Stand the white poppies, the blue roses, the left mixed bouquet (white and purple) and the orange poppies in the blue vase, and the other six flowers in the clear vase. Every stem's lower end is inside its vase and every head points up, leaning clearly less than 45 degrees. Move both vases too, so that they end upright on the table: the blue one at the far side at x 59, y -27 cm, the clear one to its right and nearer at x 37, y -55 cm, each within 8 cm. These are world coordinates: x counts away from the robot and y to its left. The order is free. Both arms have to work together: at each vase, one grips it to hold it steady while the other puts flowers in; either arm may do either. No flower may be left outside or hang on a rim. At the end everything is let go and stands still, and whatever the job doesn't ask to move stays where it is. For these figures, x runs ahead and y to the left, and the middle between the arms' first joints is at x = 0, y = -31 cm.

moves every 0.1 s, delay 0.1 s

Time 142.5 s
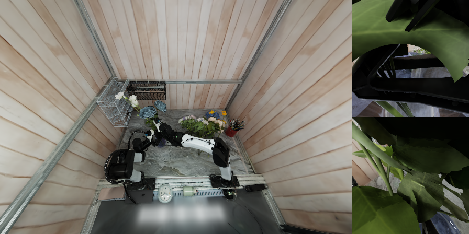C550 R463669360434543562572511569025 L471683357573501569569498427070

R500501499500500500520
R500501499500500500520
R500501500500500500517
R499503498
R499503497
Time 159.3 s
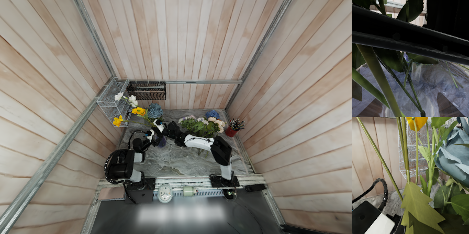C550 R458658357410510542542496591010 L472683357573501568568498427070

R497511504
R497511504
R498510503
R499507502
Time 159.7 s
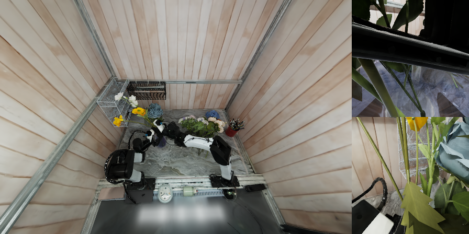C550 R458660357410510542542497591010 L472683357573501568568498427070

R500502501
hold
hold
hold
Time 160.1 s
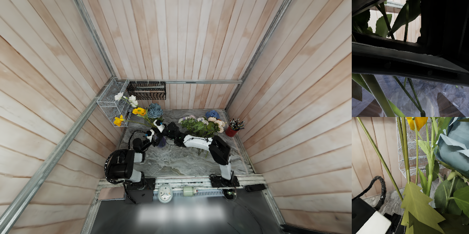C550 R458661358410510542542498591010 L472683357573501568568498427070

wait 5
R500500500500500500517
R500500500500500500517
R500500500500500500513
hold
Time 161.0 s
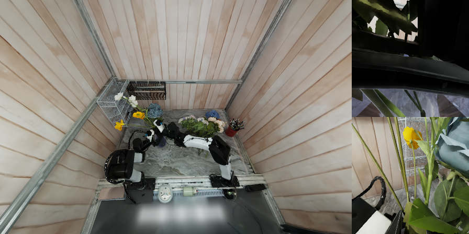C550 R458661358410510542542498591024 L472683357573501568568498427070

hold
hold
hold
hold
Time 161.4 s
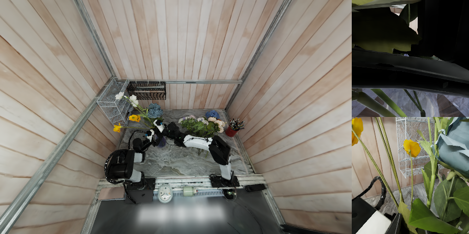C550 R458661358410510542542498591025 L472683357573501568568498427070

R524499492
R548497483
R569493479499500499500
R576487482499501498500
R574481493497502496500
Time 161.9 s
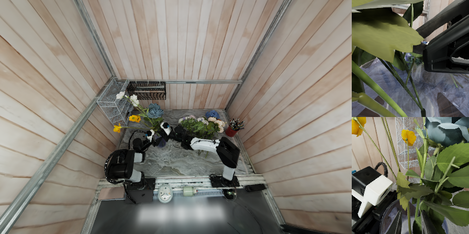C550 R473665354411514543544499590025 L472683357573501568568498427070

R573480501494503493500
R571487513488505487500
R570501519483506481500
R567514524478506476500
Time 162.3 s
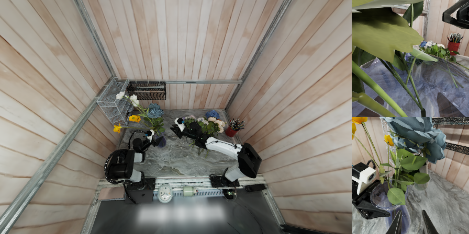C550 R498658359416521550551502586025 L472683357573501568568498427070

R565516525476506474500
R561519524474507472500
R555526522472507470500
R543542518468507469500
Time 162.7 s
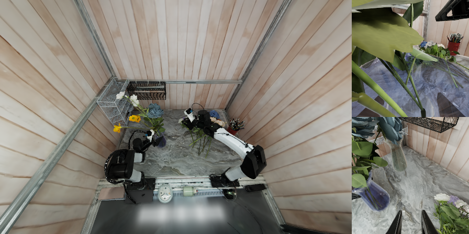C550 R519657374430546554564505577025 L472683357573501568568498427070

R537554513466509467500
R529557509466510467500
R524554507468512467500
R521550506469513467500
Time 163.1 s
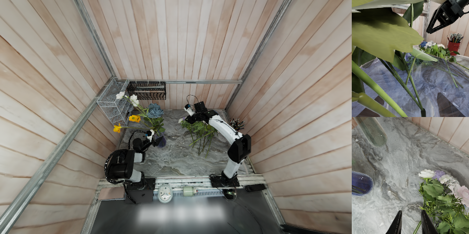C550 R526670386453577543573507568025 L472683357573501568568498427070

R521549505469514467500
R519534494476510475500
R518522479482506483500
R518508468486503488500
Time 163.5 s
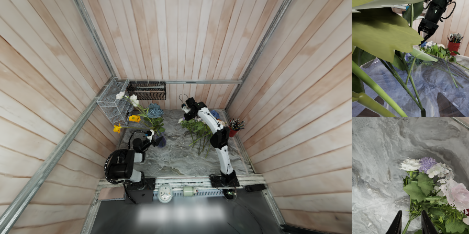C550 R528685396478593529582501558025 L472683357573501568568498427070

R511494477493501494500
R506491484496500496500
R503492487497500497500
R502492490
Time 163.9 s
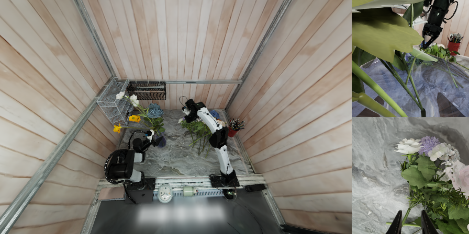C550 R532686391485597521583500556025 L472683357573501568568498427070

R501496493
R501499496
hold
hold
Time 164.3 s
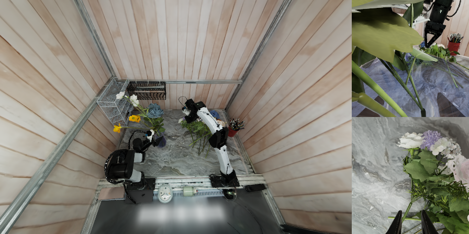C550 R532685389487597519583500556025 L472683357573501568568498427070

hold
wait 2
R497515505499500500500
R495529509498500499500
R493539512496500498500
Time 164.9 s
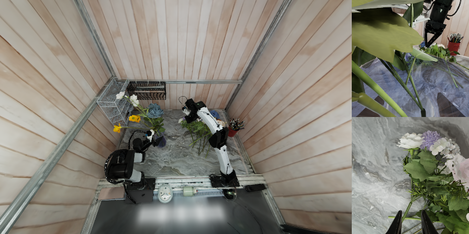C550 R532685389487597520583500556025 L472683357573501568568498427070

R492552513494500497500
R492556513494500496500
R493549512495500497500
R494532510
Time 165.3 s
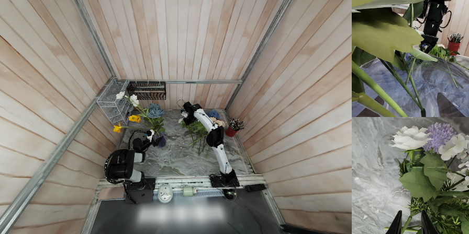C550 R530699391490599514583500556025 L472683357573501568568498427070

R495525509499500499500
R495522507
R495523507499500499500
R496525505
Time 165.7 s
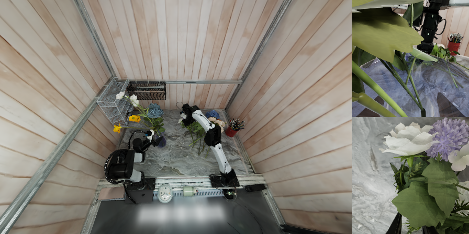C550 R529705393491599513583500556025 L472683357573501568568498427070

R497526504
R498523502
R498521502498499498500
R499523501497499498500
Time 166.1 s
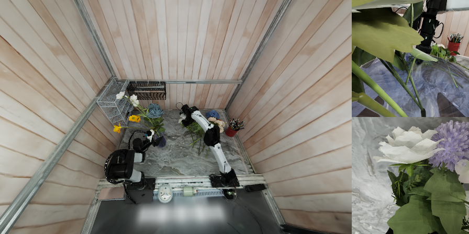C550 R528708395491599513583500556025 L472683357573501568568498427070

R499523501497500498500
R499520500497500498500
R499515500
R499512500
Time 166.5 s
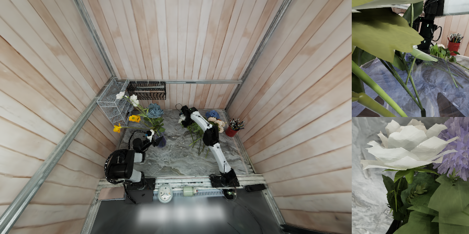C550 R528712395492599511583500556025 L472683357573501568568498427070

R500510499
R500510499
R500510499
R500510499
R500507499
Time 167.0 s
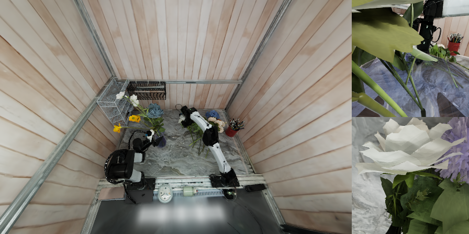C550 R528714395493599510583500556025 L472683357573501568568498427070

R500503500
hold
hold
R500500500500500500475
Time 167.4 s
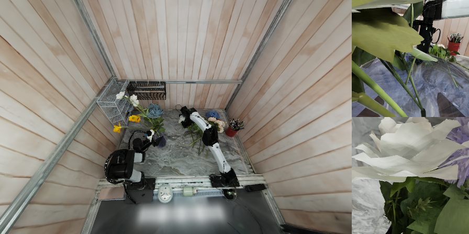C550 R528715395493599510583500556025 L472683357573501568568498427070

R500500500500500500475
R500500500500500500491
hold
hold
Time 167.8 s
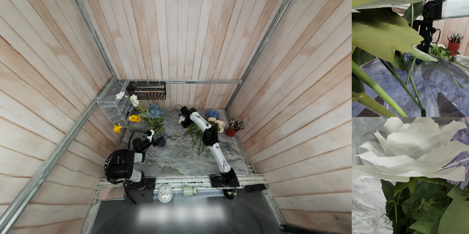C550 R528715395493599510583500556003 L472683357573501568568498427070

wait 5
R492483500505500503498
R484465500509500506498
R476448501514500509498
R470431503518499512498
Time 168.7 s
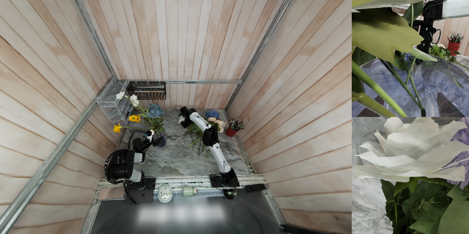C550 R527715395494599511583499556003 L472683357573501568568498427070

R466417505521499515498
R475430506518500513498
R478433506517501513498
R487453506512501509498
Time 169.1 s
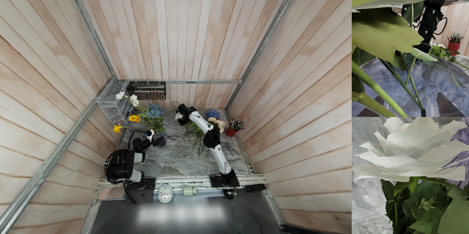C550 R518699394484596525582499557003 L472683357573501568568498427070

R492466504508501507498
R495471504507500505498
R496472504507500505498
R496471504507500505498
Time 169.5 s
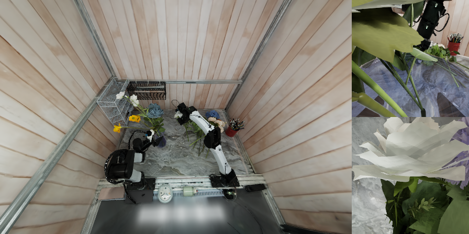C550 R516696395482594528583500556003 L472683357573501568568498427070

R496471504507500505498
R497473504506500505498
R497477503505500504498
R497485502504500503498
R498495501
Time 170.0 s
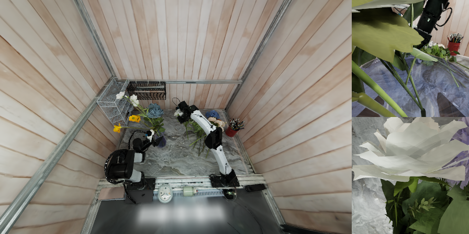C550 R515689396478592533583500556003 L472683357573501568568498427070

R499503500
R500508499
R501510498497500498498
R502509498497500498498
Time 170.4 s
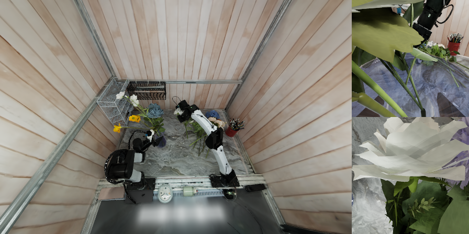C550 R515687396477591535583500556003 L472683357573501568568498427070

R502509498498500498498
R501508498
R501508499
R500506499
R501506499
R501505500
R501505500
R501505500
R500504500
R500504500
R500504500
R500503500
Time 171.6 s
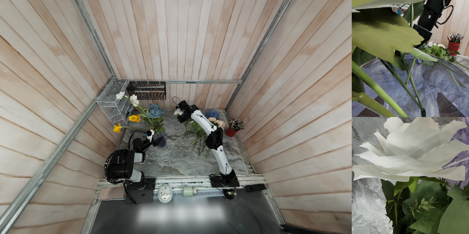C550 R515688396477591534583500556003 L472683357573501568568498427070

R500502500
hold
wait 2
R508482484
R515463468500499501498
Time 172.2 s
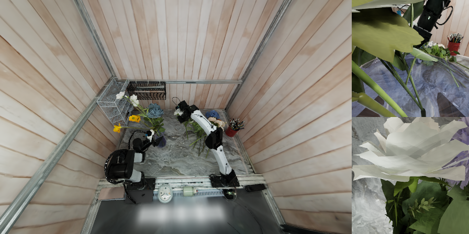C550 R515689395478592533583499556003 L472683357573501568568498427070

R519440457507497505498
R518409456517495511498
R514393460526492517498
R509393467530490520498
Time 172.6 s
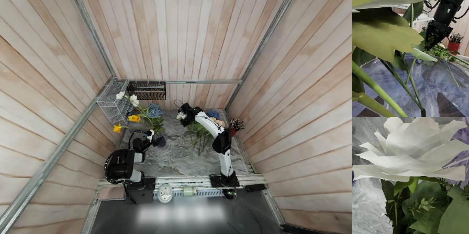C550 R522681381479593531581499558003 L472683357573501568568498427070

R507405469531488520498
R506414469530487518498
R503417467531486518498
R501412466532485519498
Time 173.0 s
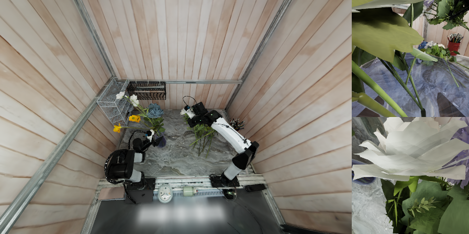C550 R527655368462578550576496564003 L472683357573501568568498427070

R496409462533484520498
R491407460534484521498
R481411457534484521498
R474416456533485520498
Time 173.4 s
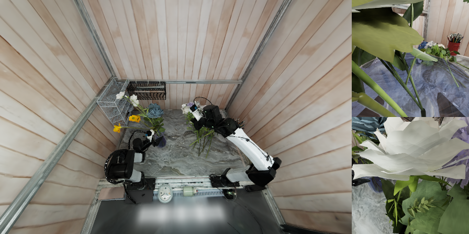C550 R527633355443555562568489573003 L472683357573501568568498427070

R464422457532487520498
R459426459531490520498
R454431463530492520498
R453433466529494520498
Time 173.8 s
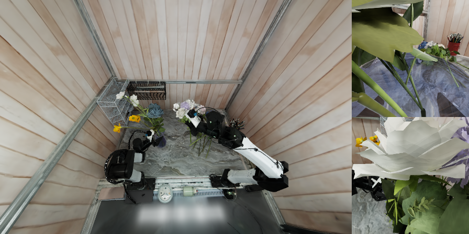C550 R512617338425530559555479581003 L472683357573501568568498427070

R448438475528496521498
R442447482526497521498
R441467502522498519498
R444480518519499517498
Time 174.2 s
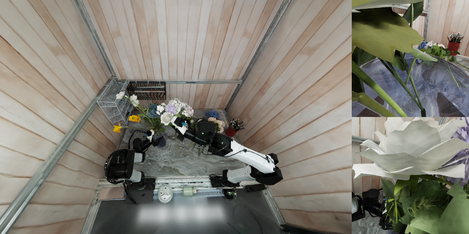C550 R491608328416508554549468581003 L472683357573501568568498427070

R455493534515500515498
R463500542511500514498
R470503547509500513498
R470505546508499513498
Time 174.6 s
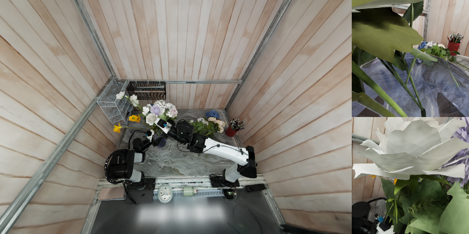C550 R472619339417501555551463578003 L472683357573501568568498427070

R481490527508497512498
R493474510508497512498
R503464499507497511498
R508454497508498512498
